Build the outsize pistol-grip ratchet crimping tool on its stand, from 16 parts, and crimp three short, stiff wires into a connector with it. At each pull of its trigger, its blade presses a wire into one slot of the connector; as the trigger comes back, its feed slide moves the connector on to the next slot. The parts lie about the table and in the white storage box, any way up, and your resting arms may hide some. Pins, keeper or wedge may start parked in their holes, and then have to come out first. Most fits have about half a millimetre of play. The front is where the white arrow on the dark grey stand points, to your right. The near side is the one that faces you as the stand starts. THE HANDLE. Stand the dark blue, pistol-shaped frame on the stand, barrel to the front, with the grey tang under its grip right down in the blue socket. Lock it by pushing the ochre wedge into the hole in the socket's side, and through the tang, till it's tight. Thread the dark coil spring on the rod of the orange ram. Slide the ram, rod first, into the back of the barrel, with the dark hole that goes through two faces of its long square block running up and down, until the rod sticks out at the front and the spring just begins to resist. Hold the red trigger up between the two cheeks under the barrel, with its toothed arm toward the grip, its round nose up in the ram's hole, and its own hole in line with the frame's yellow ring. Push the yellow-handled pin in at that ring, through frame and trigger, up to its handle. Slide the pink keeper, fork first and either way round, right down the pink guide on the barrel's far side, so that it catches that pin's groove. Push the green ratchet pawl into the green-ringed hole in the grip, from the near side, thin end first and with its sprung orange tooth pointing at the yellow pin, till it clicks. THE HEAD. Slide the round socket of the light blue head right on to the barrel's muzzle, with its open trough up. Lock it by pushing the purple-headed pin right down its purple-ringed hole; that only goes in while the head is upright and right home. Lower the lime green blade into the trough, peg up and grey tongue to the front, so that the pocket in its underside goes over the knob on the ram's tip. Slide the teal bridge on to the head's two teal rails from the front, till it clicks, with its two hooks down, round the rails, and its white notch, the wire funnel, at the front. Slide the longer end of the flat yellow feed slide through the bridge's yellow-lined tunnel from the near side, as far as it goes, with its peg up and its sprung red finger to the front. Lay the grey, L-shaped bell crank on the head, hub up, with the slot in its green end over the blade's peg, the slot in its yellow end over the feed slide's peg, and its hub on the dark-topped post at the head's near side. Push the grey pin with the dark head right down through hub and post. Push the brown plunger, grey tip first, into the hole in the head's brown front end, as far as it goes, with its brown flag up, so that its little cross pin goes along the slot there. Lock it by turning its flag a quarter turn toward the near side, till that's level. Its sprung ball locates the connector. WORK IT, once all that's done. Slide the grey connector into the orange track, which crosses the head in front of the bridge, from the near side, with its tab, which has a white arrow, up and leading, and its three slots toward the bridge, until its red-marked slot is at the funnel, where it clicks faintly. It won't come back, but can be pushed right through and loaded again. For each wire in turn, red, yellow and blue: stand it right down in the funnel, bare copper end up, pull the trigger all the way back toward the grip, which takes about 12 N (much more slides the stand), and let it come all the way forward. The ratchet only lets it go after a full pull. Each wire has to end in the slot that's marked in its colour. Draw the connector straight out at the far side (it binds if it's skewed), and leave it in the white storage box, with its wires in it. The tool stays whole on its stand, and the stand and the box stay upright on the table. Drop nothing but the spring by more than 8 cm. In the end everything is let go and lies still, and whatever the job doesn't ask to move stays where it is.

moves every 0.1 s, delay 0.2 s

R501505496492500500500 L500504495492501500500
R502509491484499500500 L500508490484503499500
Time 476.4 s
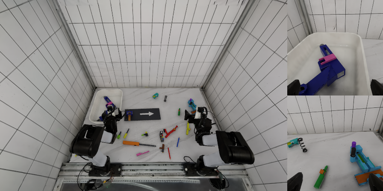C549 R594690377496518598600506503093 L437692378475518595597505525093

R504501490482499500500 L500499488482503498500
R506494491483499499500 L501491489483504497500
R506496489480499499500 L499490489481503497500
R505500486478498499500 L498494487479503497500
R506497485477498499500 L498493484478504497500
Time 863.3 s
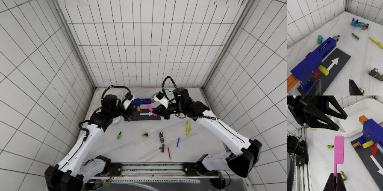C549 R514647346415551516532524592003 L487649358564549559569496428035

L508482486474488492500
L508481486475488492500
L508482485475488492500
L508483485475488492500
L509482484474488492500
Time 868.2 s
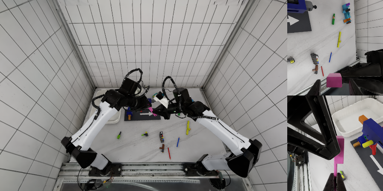C549 R515647346416551516532524592003 L508640350565571527575434493035

L498499504503498500500
L498499503
L498498502
L498497500
L499496500
L499497499
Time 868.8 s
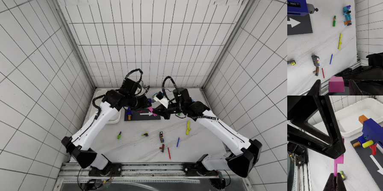C549 R515647346416551516532524592003 L507640351565571529575434492035

hold
hold
hold
L500500500500500500465
L500500500500500500465
L500500500500500500484
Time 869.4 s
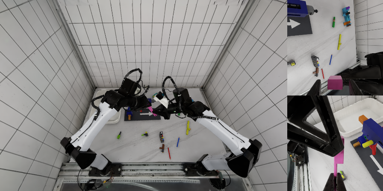C549 R515647346416551516532524592003 L507640351565570530575434492017

L500500500500500500484
L500500500500500500484
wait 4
R499500500500500500516
R499500500500500500516
R499500500500500500512
hold
hold
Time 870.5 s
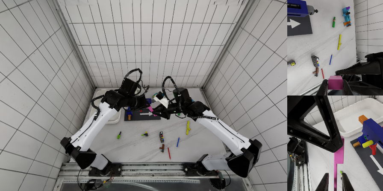C549 R515647346416551516532524592018 L507640351565570530575434493017

hold
R507497497
R513495494499499499500
R516494491
R514492490
R516485490501497502500
R520479492502498502500
R516481493502498502500
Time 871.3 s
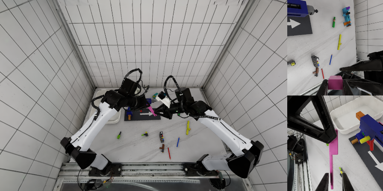C549 R519647346417553517534524591018 L507640351565570530575434493017

R509487490501497502500
R503494488500496502500
R502497490499497501500
R502497492
R502497492
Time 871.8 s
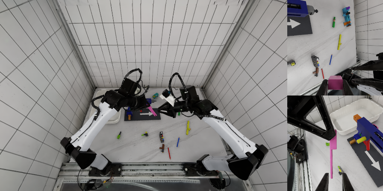C549 R522643346417552518534523591018 L507640351565570530575434493017

R502496494
R502497496
R501499498
hold
hold
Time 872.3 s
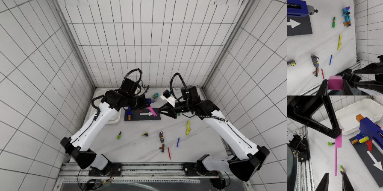C549 R523642344416551516532524592018 L507640351565570530575434493017

hold
L489500509502497507490
L477499519505494515490
L474500531508492521490
L472507542509489524490
L472516546508488527490
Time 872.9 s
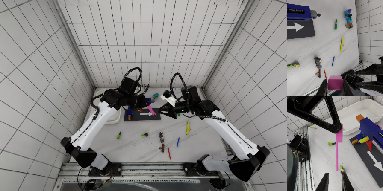C549 R523642344416551516532524592018 L504636354559572537580440490017

L472518547507487528490
L477513534505490521490
L477510533506490521490
L476509534506490522490
L476507543508489524490
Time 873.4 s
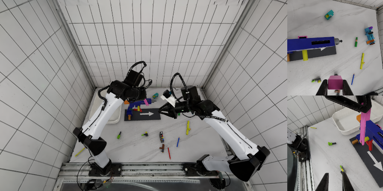C549 R523642344416551516532524592018 L497639370531580552594466495017

L476511545508489526490
L479513531505491521490
L480512528504492518490
L483509525503492515490
L486507527504493514490
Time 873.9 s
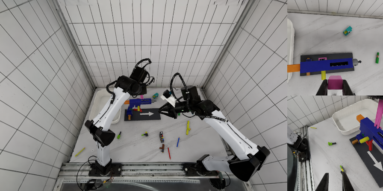C549 R523642344416551516532524592018 L493640382510579561599487501017

L488510521502494511490
L488517513499495509490
L489517509499496507490
L491519508499496505490
L492516508500496504490
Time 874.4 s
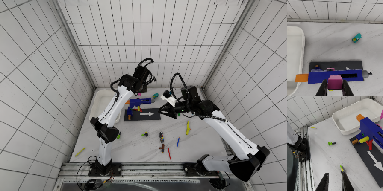C549 R523642344416551516532524592018 L491644388499577564600498504017

L492507507502497502490
L492500506504497500490
L491499505504497500490
L491498505504497500490
L492496505504497500490
